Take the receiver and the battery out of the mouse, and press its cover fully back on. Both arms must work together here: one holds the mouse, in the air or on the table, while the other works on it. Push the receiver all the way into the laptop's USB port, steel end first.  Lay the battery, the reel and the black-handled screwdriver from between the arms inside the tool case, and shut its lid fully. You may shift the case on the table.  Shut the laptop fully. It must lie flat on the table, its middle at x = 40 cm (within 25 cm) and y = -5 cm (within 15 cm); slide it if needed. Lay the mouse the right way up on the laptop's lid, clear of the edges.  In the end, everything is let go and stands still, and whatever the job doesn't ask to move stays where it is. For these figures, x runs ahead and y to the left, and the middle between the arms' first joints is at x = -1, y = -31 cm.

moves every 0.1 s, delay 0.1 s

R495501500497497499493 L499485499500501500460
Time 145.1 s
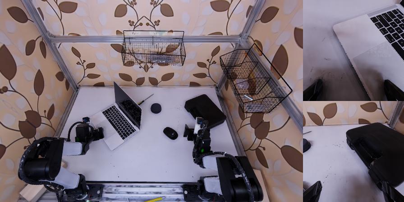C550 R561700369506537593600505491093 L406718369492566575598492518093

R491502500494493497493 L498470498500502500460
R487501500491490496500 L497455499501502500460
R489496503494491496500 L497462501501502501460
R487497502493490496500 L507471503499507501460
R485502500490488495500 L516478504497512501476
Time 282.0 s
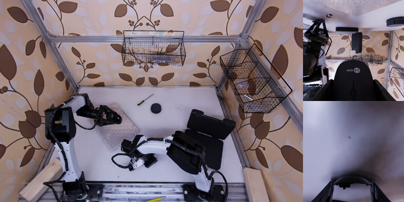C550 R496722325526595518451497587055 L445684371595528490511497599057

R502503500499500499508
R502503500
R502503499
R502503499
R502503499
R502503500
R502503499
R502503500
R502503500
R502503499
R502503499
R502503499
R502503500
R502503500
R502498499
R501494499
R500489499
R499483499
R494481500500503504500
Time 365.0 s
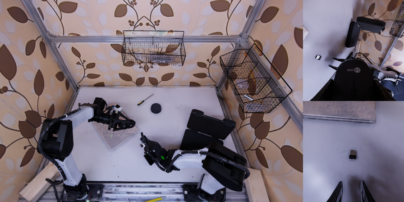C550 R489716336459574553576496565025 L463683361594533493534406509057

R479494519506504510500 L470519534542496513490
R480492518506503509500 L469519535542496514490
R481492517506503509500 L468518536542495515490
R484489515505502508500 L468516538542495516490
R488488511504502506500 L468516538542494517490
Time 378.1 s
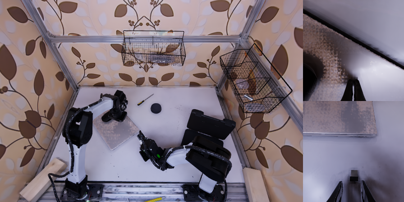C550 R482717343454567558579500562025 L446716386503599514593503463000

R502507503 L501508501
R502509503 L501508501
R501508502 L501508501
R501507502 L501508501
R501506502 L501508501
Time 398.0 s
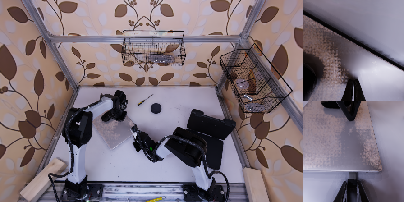C550 R470720360449555566579499562012 L446716387502599515593504463000

R499503504498501499490 L501508498
R499503504 L501508498
R500504504 L501508498
R500503504 L501508498
R499503503 L501508498
R500503504 L501508498
R499503504 L501508498
R500503504 L501508498
R499503504 L501508498
R501502501 L501508498
R503500498 L501508498
R505498495 L501508498
R506497492 L501508498
R507496490 L501508498
R508494488 L501508498
R507494491 L501508498
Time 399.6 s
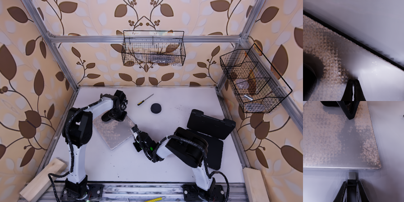C550 R471720359450556565579499561013 L446716387502599515593504463000

R506492490 L501508498
R505491490 L501508498
R504490491 L501508498
R502490494 L501508498
R501490497 L501508498
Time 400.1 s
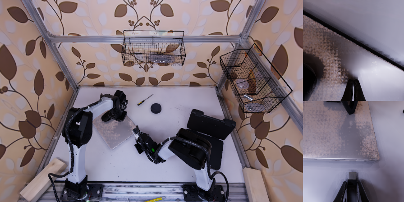C550 R473720356450558564579499562013 L446716387502599515593504463000

R500490497 L501508498
R500490498 L501508498
R499490499 L501508498
R498490501501502502490 L501508498
R497490503502502503490 L501508498
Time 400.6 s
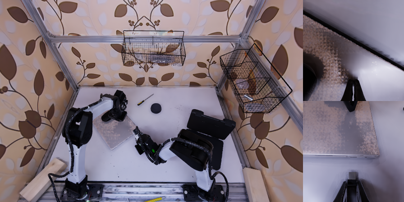C550 R474720354451560564579499561013 L446716387502599515593504463000

R497492503502501503490 L501508498
R497494503 L501508498
R497495503 L501508498
R497495503 L501508498
R497495503 L501508498
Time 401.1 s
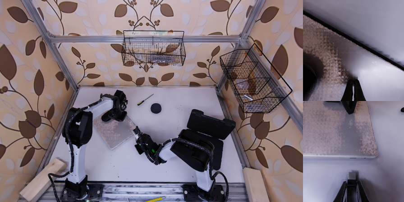C550 R474718355452559565580499560013 L446716387502599515593504463000

R498497502 L501508498
R499498502 L501508498
R499498501 L501508498
L501508498
L501508498
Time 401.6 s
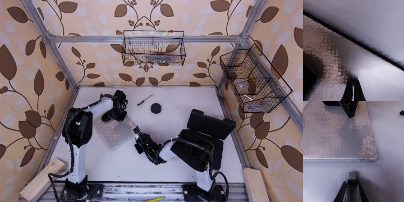C550 R473717355451557565580500560013 L446716387502599515593504463000

L501508498
R499500499 L501508498
R498500497 L501508498
R499500498503500502490 L501508498
R499500498505500504490 L501508498
R501503498505500503490 L501508498
R503508498503501501490 L501508498
R502512500 L501508498
R501516500 L501508498
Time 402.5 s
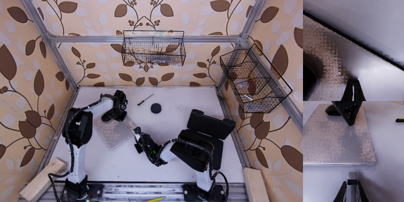C550 R472714356448551569580502560013 L446716387502599515593504463000

R500519500499500496490 L501508498
R499518502499500496490 L501508498
R499514502499500497490 L501508498
R499511502 L501508498
R500510500 L501508498
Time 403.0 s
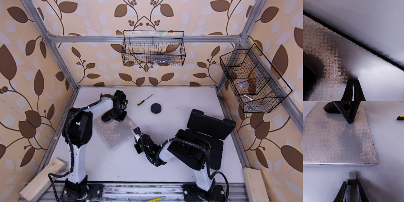C550 R472717356448551569580501559013 L446716387502599515593504463000

R500510500 L501508498
R500511500 L501508498
R501510500 L501508498
R501509500 L501508498
R501505500 L501508498
R500502500 L501508498
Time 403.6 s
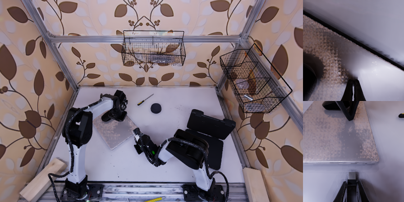C550 R472719356449552568580501559013 L446716387502599515593504463000

L501508498
L501508498
L501508498
L501508498
R499501502 L501508498
R499501503 L501508498
R498501504 L501508498
R498501504 L501508498
R498500503 L501508498
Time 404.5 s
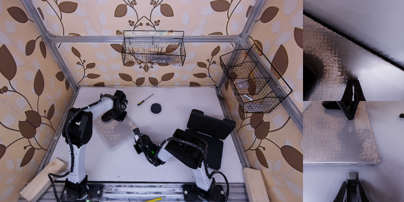C550 R471719357449552568580500560013 L446716387502599515593504463000

L501508498
L501508498
L501508498
L501508498
L501508498
L501508498
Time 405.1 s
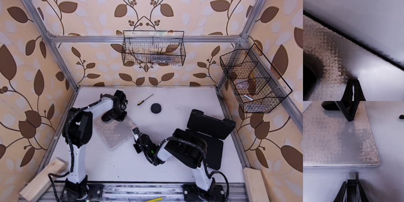C550 R471719358449552569581500559013 L446716387502599515593504463000

R500501498 L501508498
R500501498 L501508498
L501508498
L501508498
L501508498
